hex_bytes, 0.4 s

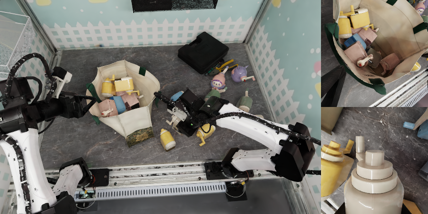R 103 771 336, -24 95 18, 61 1 79, 47. L -256 566 348, 57 52 63, 82 -41 -41, 94. Camera 873, 0 87 49, 100 0 0

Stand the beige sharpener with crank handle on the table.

8048057FE80E8087F7F397FE7FE8047FC80180A000
